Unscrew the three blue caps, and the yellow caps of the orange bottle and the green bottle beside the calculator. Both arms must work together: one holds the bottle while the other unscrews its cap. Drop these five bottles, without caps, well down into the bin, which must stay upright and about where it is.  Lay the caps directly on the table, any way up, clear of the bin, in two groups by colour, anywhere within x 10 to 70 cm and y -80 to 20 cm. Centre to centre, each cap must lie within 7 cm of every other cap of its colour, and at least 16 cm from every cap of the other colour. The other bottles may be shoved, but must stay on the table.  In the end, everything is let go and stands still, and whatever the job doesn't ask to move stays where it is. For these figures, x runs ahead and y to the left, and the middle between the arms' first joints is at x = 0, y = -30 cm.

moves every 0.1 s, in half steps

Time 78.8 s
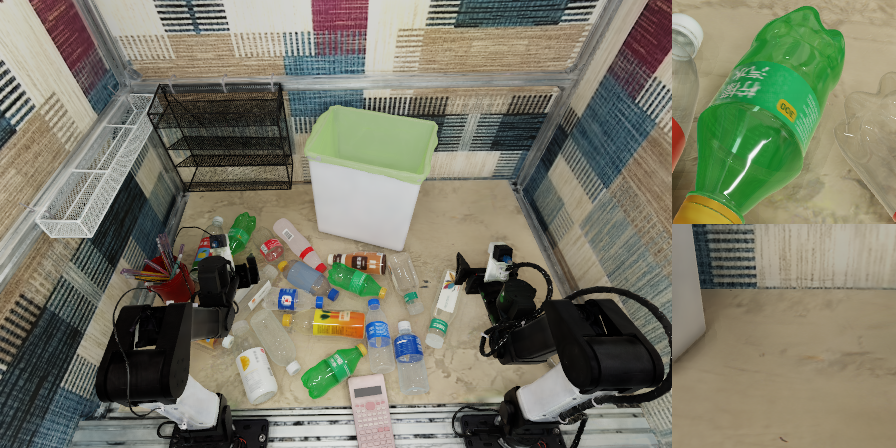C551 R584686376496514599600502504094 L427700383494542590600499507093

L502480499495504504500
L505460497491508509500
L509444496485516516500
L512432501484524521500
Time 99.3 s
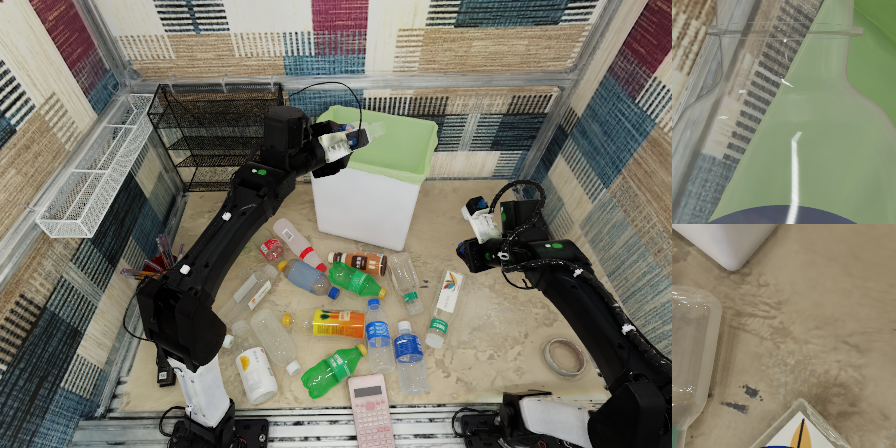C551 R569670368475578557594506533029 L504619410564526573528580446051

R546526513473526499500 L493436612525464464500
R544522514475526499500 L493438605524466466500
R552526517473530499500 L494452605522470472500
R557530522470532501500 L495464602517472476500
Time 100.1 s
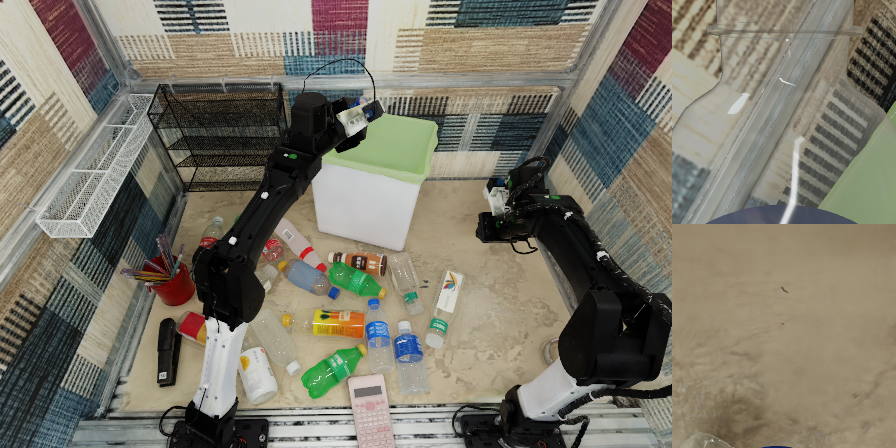C551 R587677386491590544600508504029 L513618431560512579542579456051

R557548522464542504500 L469480533508480489530
R555552522464542504500 L467474529508480489530
R551558518462542505500 L467478529508480489519
R548562517462544505500 L467478529508480489500
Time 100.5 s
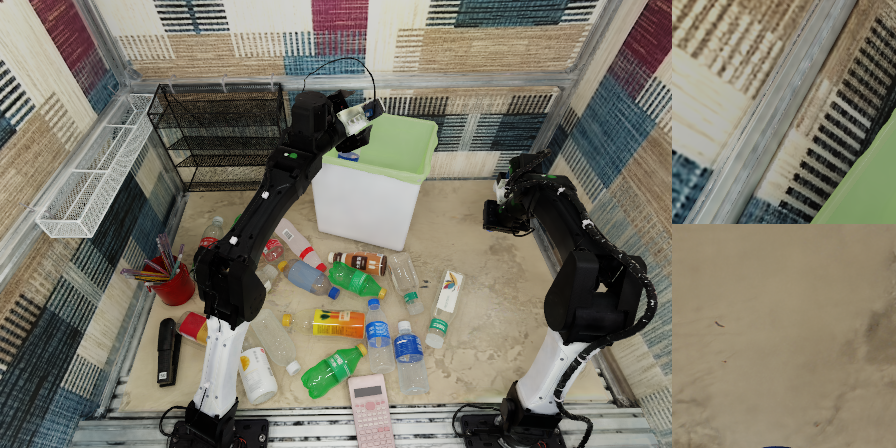C551 R596683397497594534598509485029 L512617431559511580543579456080

R542568513462542505500 L470482525506482490500
R539572508463540506500 L477486522505486493500
R532578502467534505500 L472474498505490496500
R529582500471530505500 L466460476502492499500
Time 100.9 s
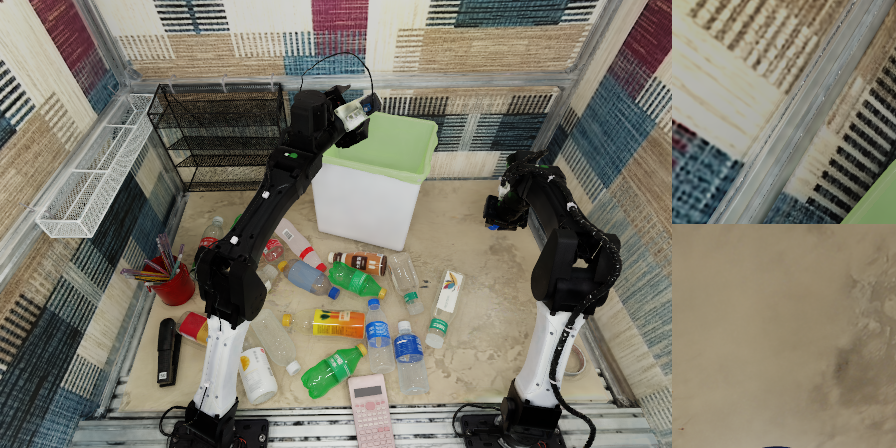C551 R603694405499597523595508468029 L510615433555507583548578461080

R522586494475522503500 L460456448497496499500
R517588494479516503500 L453444420
R513584494485512501500 L451440397494502496500
R509578496489510501500 L454440389491504495500
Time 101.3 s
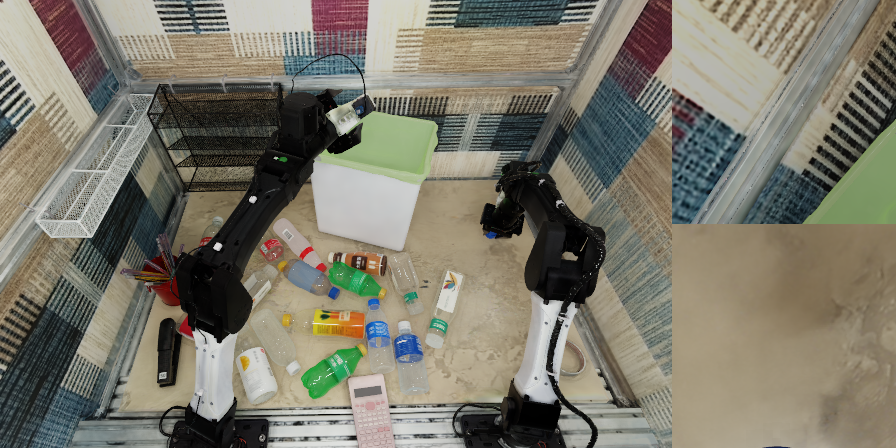C551 R606706407499599517593507463029 L505612424554510584549577459080

R505564493493508499500 L459464391482508495500
R502560486491506500500 L468496396471510496500
R500548478489506501500 L476526398460512499500
R500536476487506502500 L480542399453512500500
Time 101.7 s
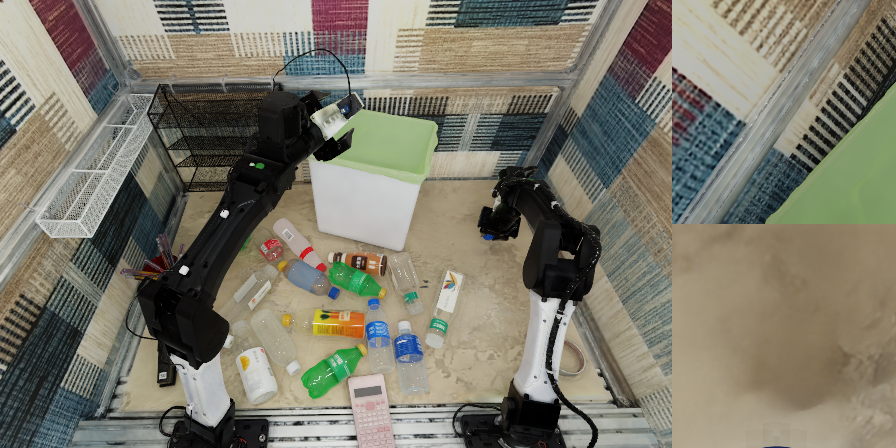C551 R607711410500598519592508463029 L500607411556516582551571451080

R500528471487506502500 L483550395452512501500
R499526470485506501500 L485554390452514501500
R499526470485506501500 L490554385452514501500
R498526468485506501500 L491554384452512501500
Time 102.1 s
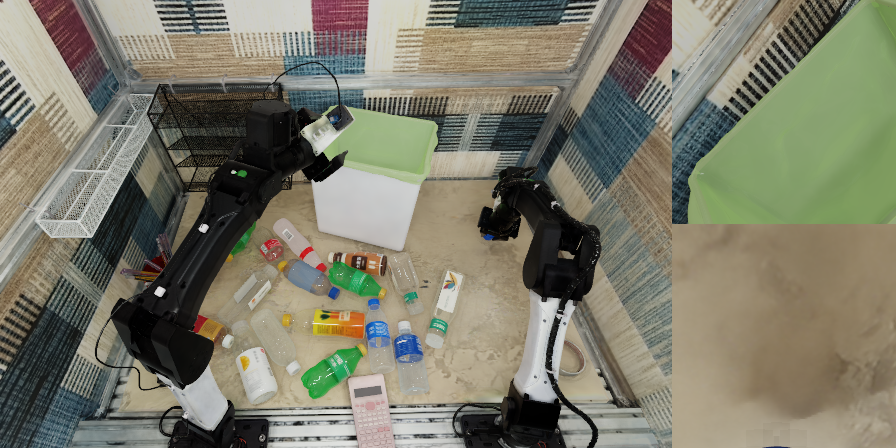C551 R607712410500598519592507462029 L496613399557531576551559437080

R496524469486506502500 L495558383453512503500
R496518473487504502500 L497562382451512504500
R499510483492502502514 L495564383452510505500
R498504492496500500513 L493564384452510507500
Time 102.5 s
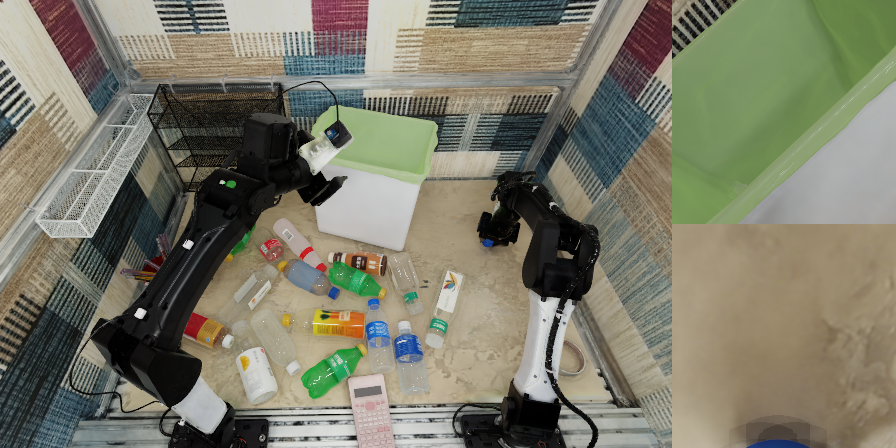C551 R607715406500599514591506460037 L496620386559545567549546426080

R498478496500500500509 L495566383453508509500
R498454496 L492566382453508509500
R497424493 L490564387456506510500
R496394495506500499500 L488562395459504511500
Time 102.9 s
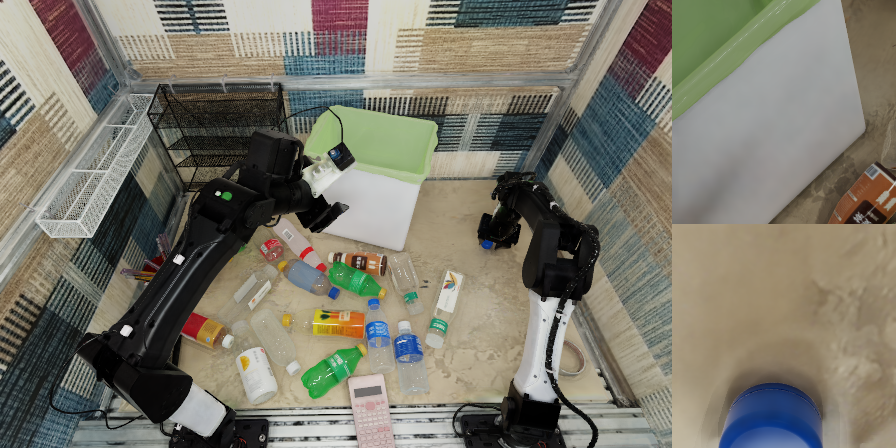C551 R606713404499600509591505459041 L497627373559558556546532417080

R495388498510500498500 L486552411465502510500
R486376489520506499500 L486550416468500511500
R479372479527512501500 L483548417470500512500
R473374471529516501500 L483548417470500512500
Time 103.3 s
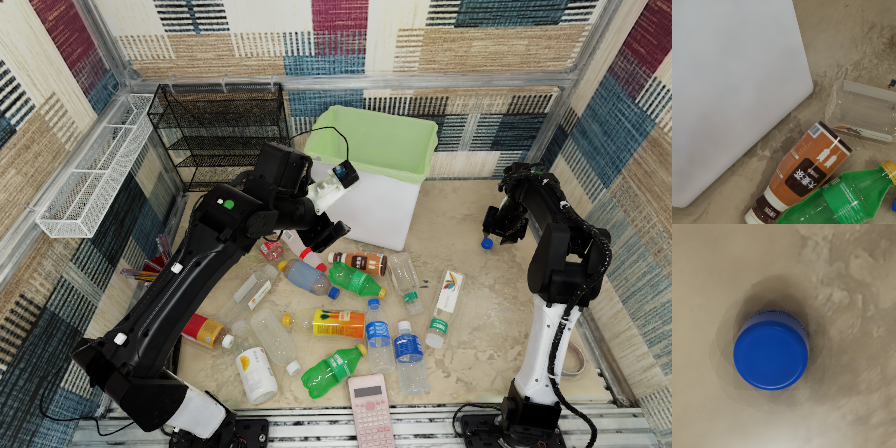C551 R606701400500599512589506455041 L497633364556567548545523414080

R467382467536520505540 L482550411471500514500
R459396471541522507540 L482554407469500515500
R460418481537518507527 L481548418474500515500
R461426492537516509508 L477552415472498516500
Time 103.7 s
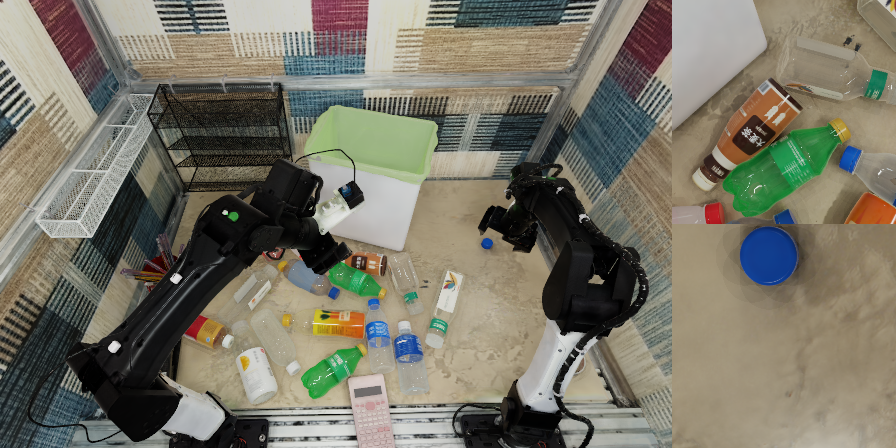C551 R602690391501597523584512446085 L498639354553575540545515412080

R463432498537514509500 L478556411469496519500
R461438488535514512500 L478564402467496520500
R457434485536514514500 L476568398466496523500
R456430486540514514500 L472572400467494524500
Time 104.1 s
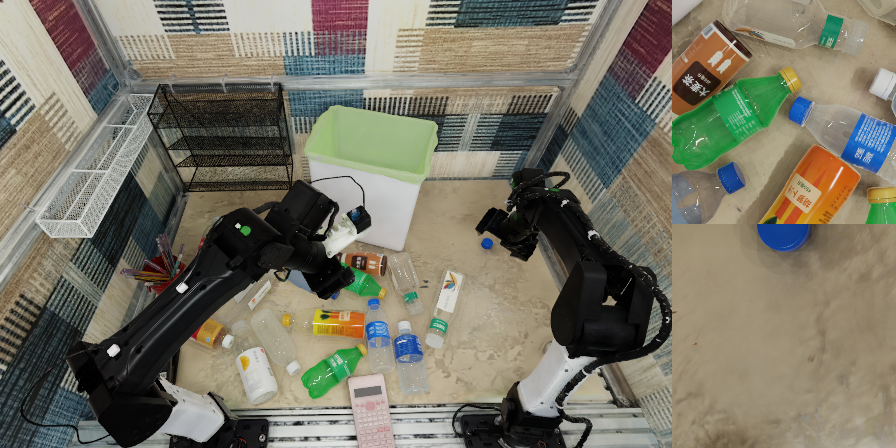C551 R598686386499595531578520441087 L499648343546583530545507411080

R453434485538514515500 L471568403468492526500
R452438483538514515500 L470570406471492527500
R453440485537514518500 L468572409474492528500
R455442484537514518500 L465574413474490528500
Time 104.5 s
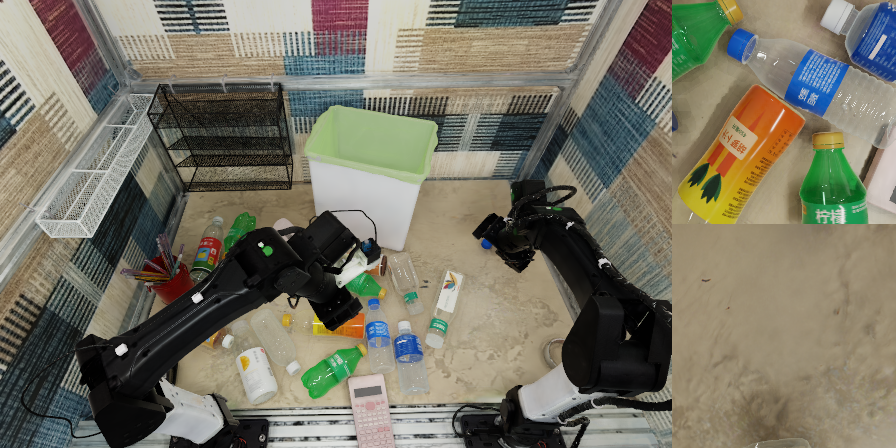C551 R592681379497591541571531437087 L499658331536591520546500411080

R456444488535512519500 L464574420479490526500
R461448492533510518500 L465568430484492521500
R465452497530506517500 L465560441487494519500
R469456499527504514500 L471546454491494513500
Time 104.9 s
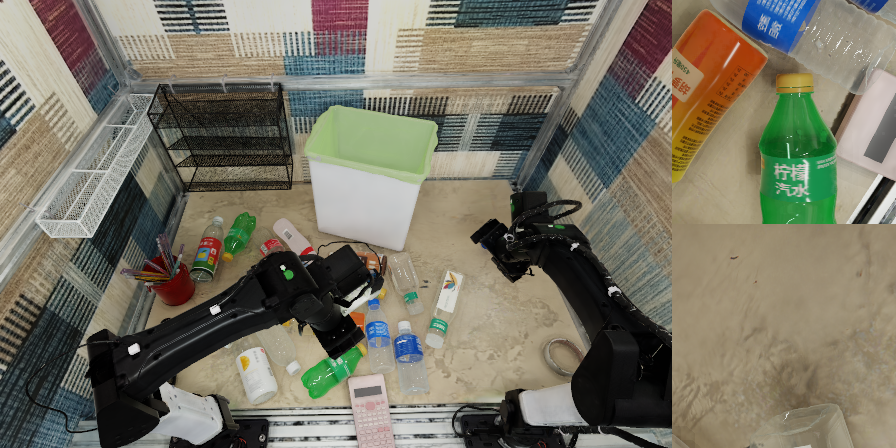C551 R588679374494587549564541435087 L498669322526596513549498413080

R473458504525502510500 L477532465494496510500
R477460507524500508500 L475528470495498507500
R479462508521500508500 L475524476496500506500
R482462509520500506500 L474524477496500506500
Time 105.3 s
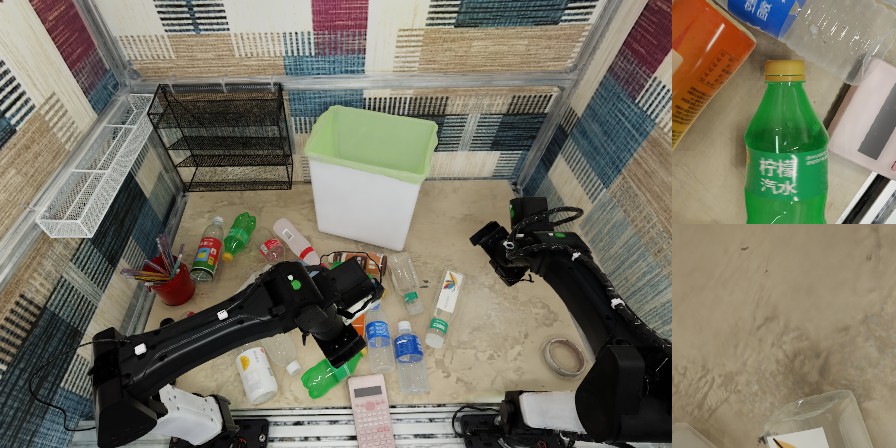C551 R587678373492585552561545435087 L498673320524596512552498414080

R480462509520498506500 L476522478498502505500
R482462509520498506500 L474522479498502505500
R484462508520498506500 L474520479498502505500
R482462509520498506500 L474520479498502505500
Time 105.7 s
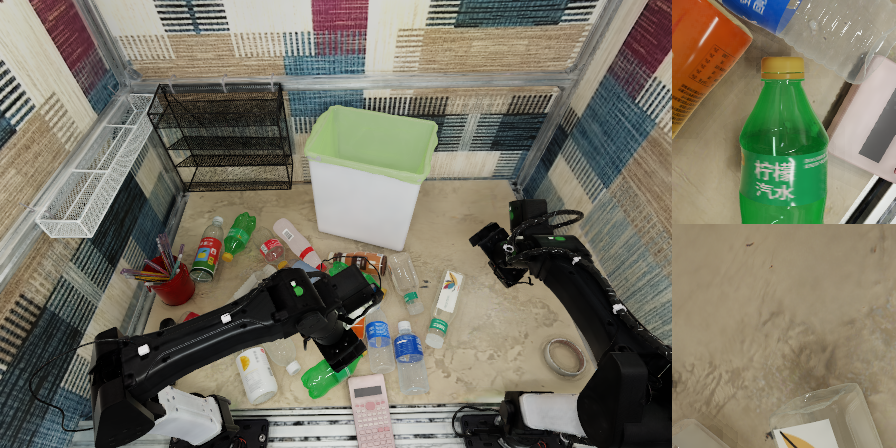C551 R586677372492584553559547434087 L498676319524596512552498415080

R482462509520496504500 L474516479498504505500
R483464510517496503500 L474510479496504506500
R486464513517494503500 L474506482498504505500
R488466512517496503500 L474504482498504505500
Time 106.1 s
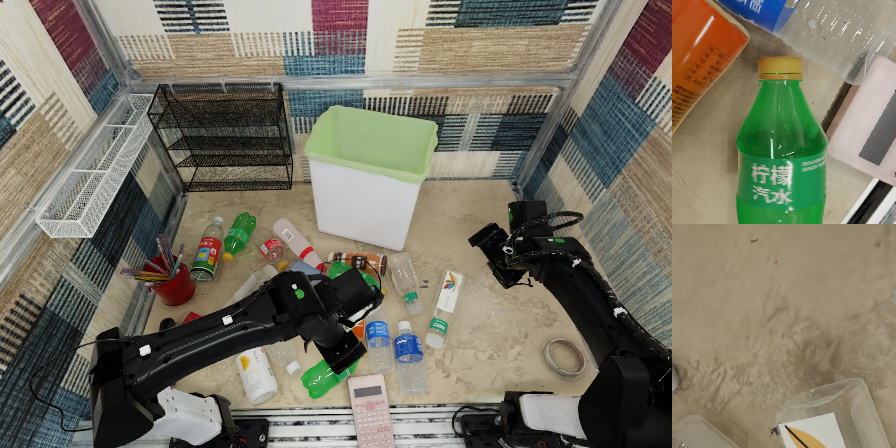C551 R585677372491584554559548435087 L498677319524596512552498415080

R488466512517494503500 L474504482496504506500
R488466512516494501500 L474504482496504506500
R490470511516496501500 L474504483496502506500
R494480510512496501500 L480506485496502506500
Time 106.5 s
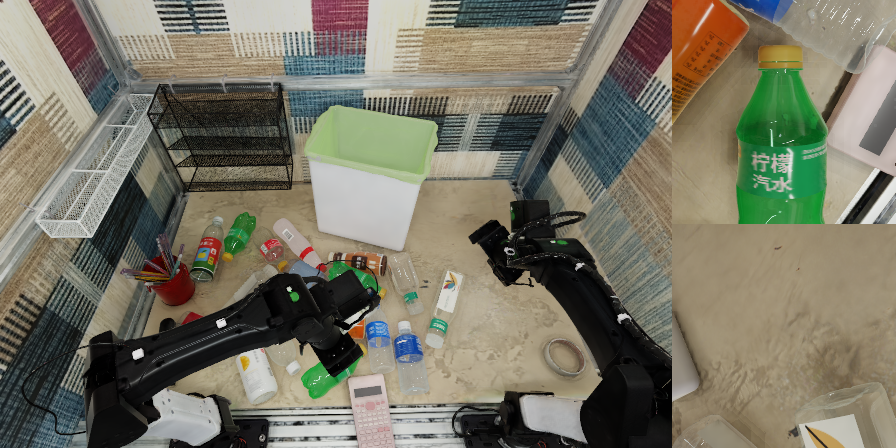C551 R584673373491581559559552438087 L496677317524596512552498415080

R496490506506498499500 L487506491496502506500
L493504495
hold
hold
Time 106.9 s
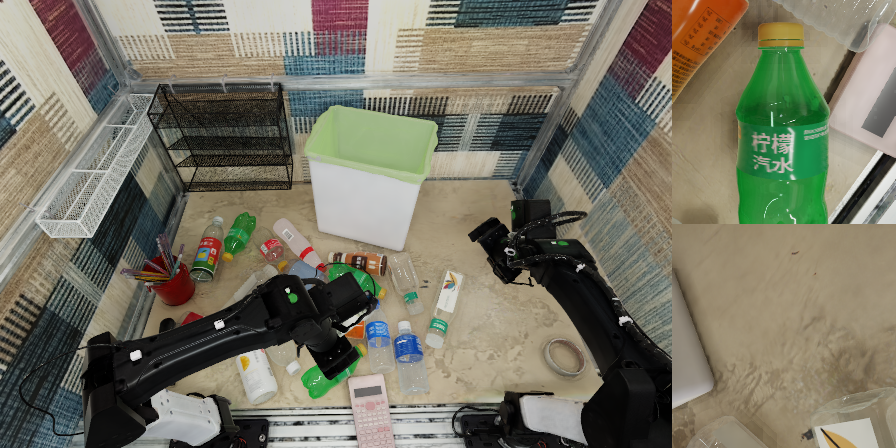C551 R584672373490579560559554440087 L494678316522597511552498414080

hold
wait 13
L492520497
L482544491
L473568486
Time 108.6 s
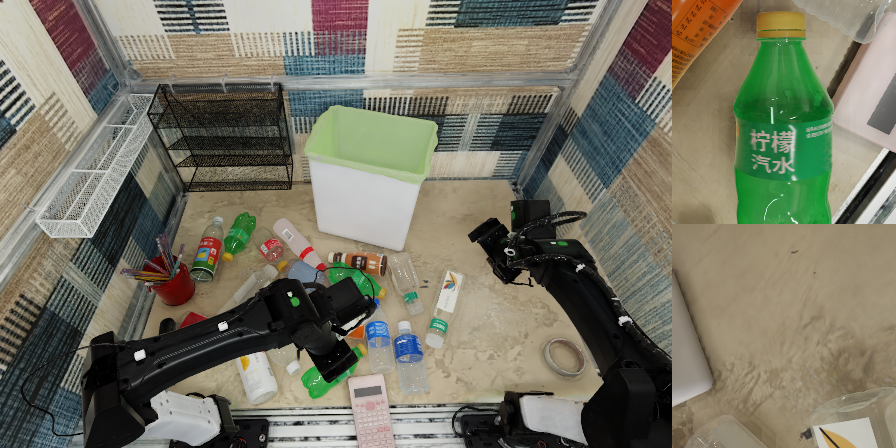C551 R584672373490579560560553440087 L492683315519598510551498414080

L473574486
L483570493505498491500
L492570497506498490500
L501572502506498490500
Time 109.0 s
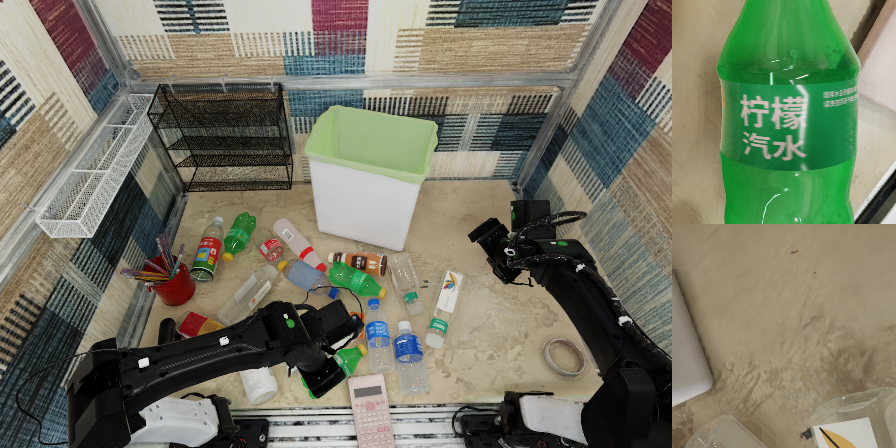C551 R584672373490579560560553440087 L487696312518598509551498414080

L507574505505498491500
L514574511504498489500
L517578512505498491500
L519574513505500491494
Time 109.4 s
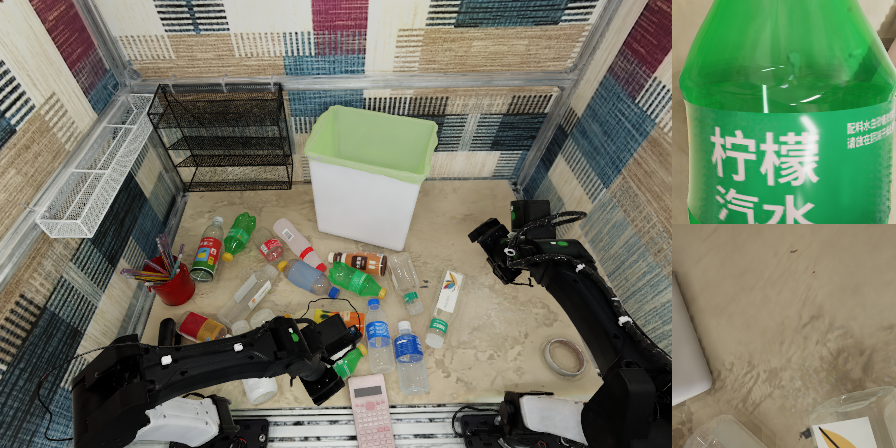C551 R584672373490579560560553440087 L487708312518598509551498414079

L520564515505498491494
L520546515505498491489
L518534514503498492489
L510520511504498494489
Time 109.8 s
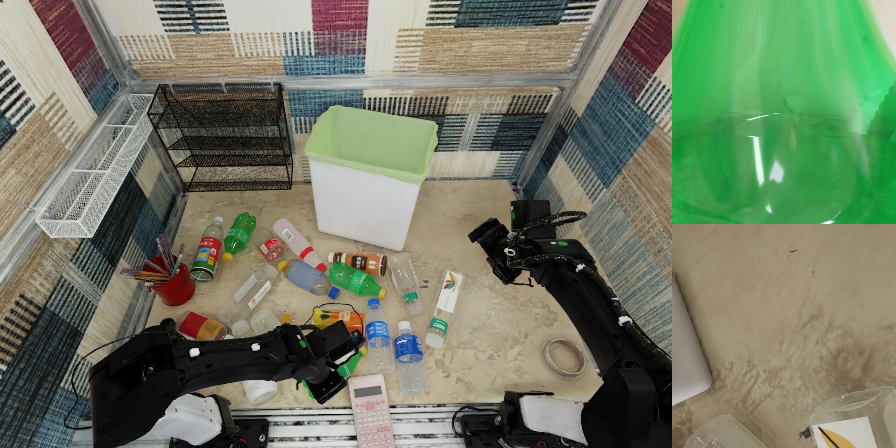C551 R584672373490579560560553440087 L490716313521597510551498414065

L503512505503498496489
L497510504501498497489
L494510501500498500489
R476496492501500502500 L490490498500498500489
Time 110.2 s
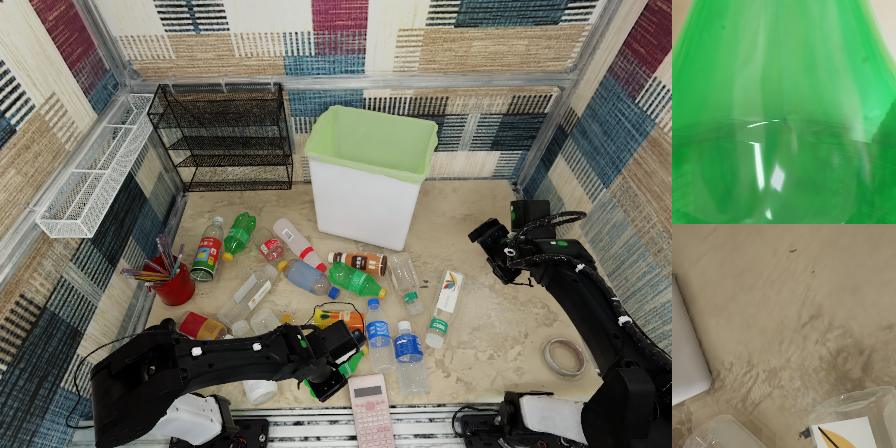C551 R583673373490579560560553440087 L491716314522597511551498414062

R452490483503500505500 L488470497500498500494
R435486476508500512500 L486442493500498500494
R436476473513502518500 L486414493500500500494
R457472480514506515500 L492418497501500497504
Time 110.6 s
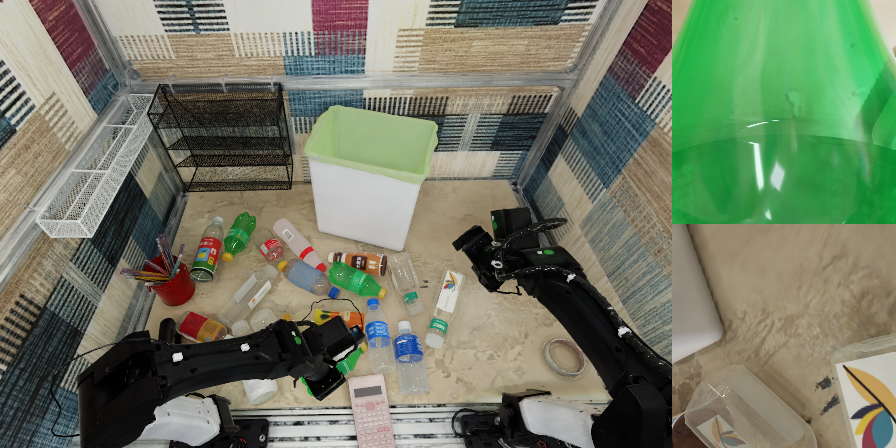C551 R573673368484579559560555442087 L490708314523597512551498414062

R459468489516506519500 L486418493499508498500
R458470491517506523500 L476422487496516500500
R455474488516506524500 L476420487494520501500
R443468483518504529500 L481410489497530493500
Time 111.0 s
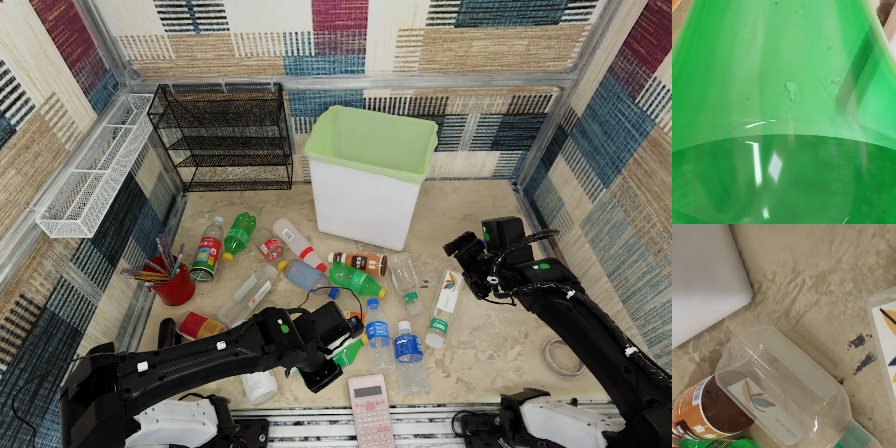C551 R565672364477575562556562445087 L489696314526596511546497411062

R434462483519502535500 L482410484498540490500
R429462476519500540500 L480410485500548487500
R425460474518500542500 L482408486503552483500
R422460471515498546500 L487424506507554481500
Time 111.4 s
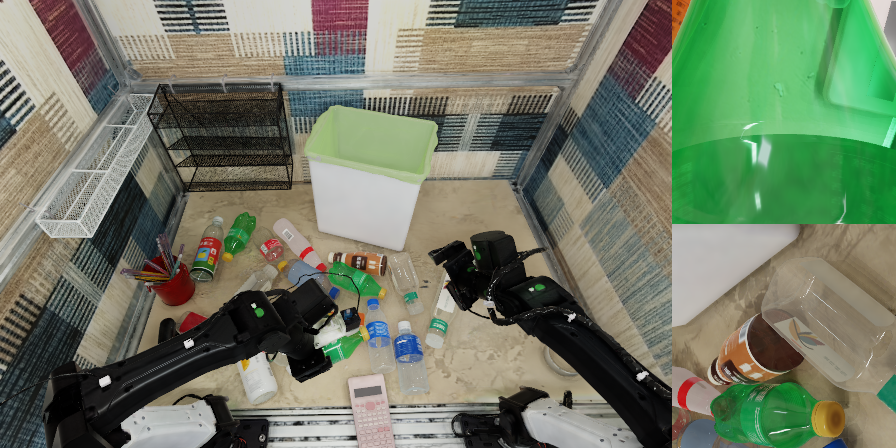C551 R554670358465568565547573450087 L488683316535594507528496404062

R419458470512498549500 L492442521508556480500
R424458470510496553500 L499472540514556478500
R422458466506496555500 L507494548517558474500
R423456464504494556500 L512506554522558472500
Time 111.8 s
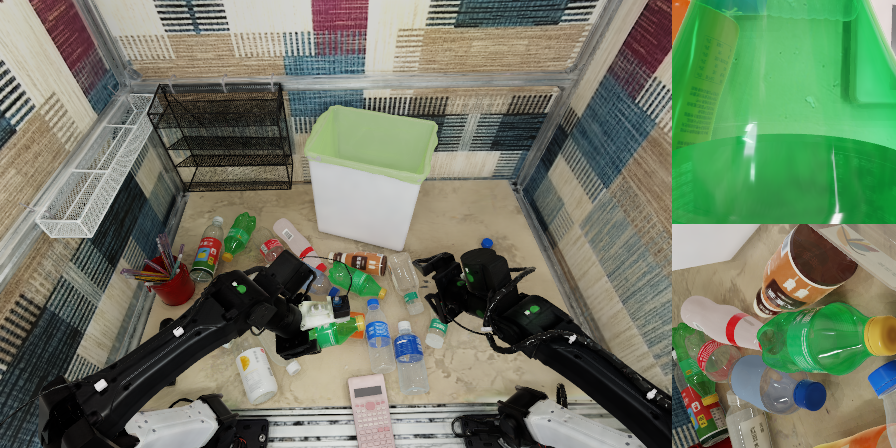C551 R543669351450558564534581452087 L486680324543590504507501400062

R419454461501492557500 L519510558526558470500
R423454459498490556500 L519508559530556470500
R425454458496490557500 L521502563534554468500
R426456456495490554500 L519498564538550469500
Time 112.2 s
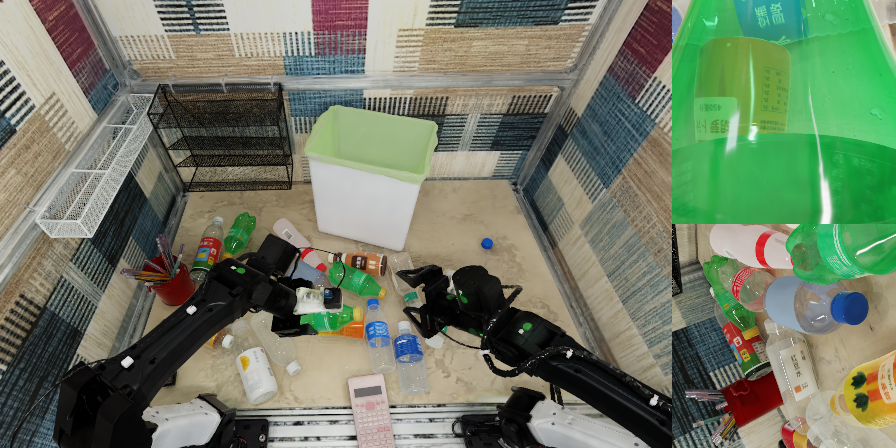C551 R532668344435548558519585450087 L486683336553584504487513402062

R427454455494490552500 L519498562541548469500
R435452456496492542500 L518496560543546470500
R442452461498496534500 L518494560543544470500
R464456480501502526500 L516490539534534477500
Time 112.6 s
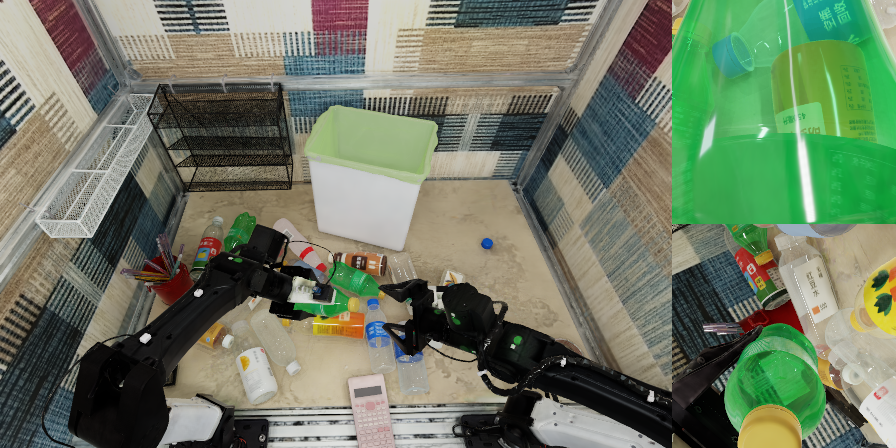C551 R522666334424540550510585448087 L487684347563577509472533410062

R484466499502506519500 L516488534530530479500
R499474512502510514500 L515488531524526482500
R501478511502508510500 L510492535523522483500
R500480509502506510500 L509492523515516486500
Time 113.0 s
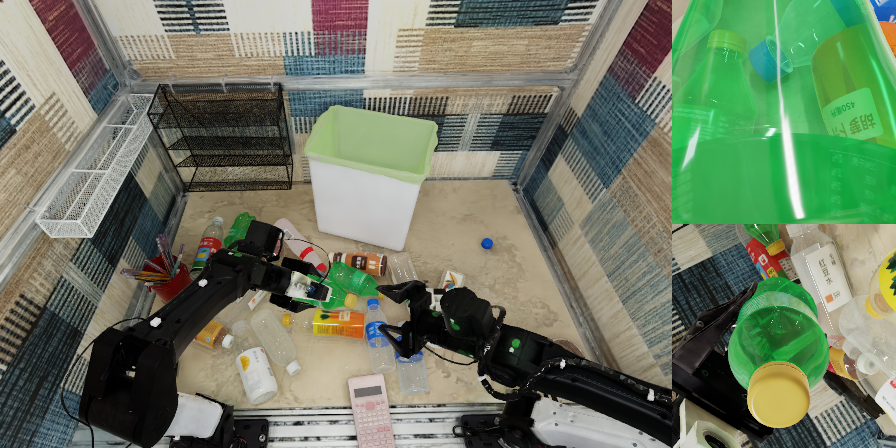C551 R521665334423538552506585447087 L488685353567573511465544418062

R500480509504504509500 L511484519514514487500
R499482507503502507500 L510482517509510487500
R500486504503502505500 L509484520506508488500
R498490501 L509482523506506488500
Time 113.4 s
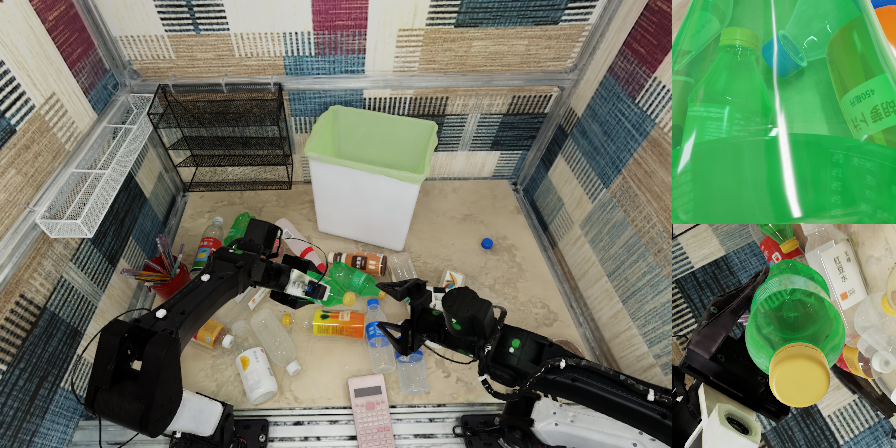C551 R520663335423535553503585448087 L488685355569572511463548420062

R500494500 L510478522506506490500
R500496500 L509476520506506490500
L509478518504506489500
L509480514504506489500
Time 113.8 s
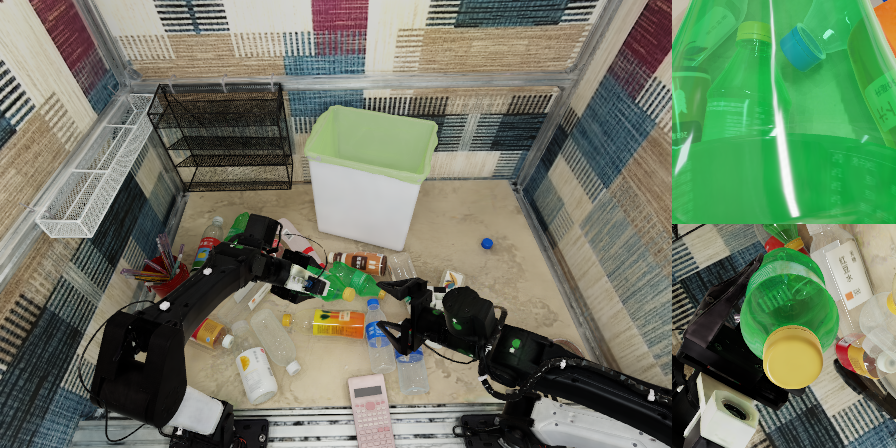C551 R520663335423534554502586448087 L488685358569571512462550422062

L508482507502504490500
L508482503502504490500
L509480500500504491500
L509480500500504491500
